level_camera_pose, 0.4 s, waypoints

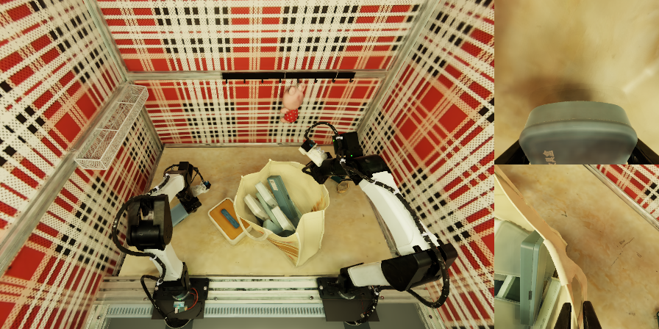R 220 593 464, -48 72 50, 66 -8 75, 9. L -271 837 450, -8 99 9, 64 12 -76, 74. Camera 886, 0 77 63, 100 1 0
R555648366452572550566492575009 L432709362492599509564512424074

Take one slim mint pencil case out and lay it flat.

R555648366452572550566492575000 L433712360493600502563506422032
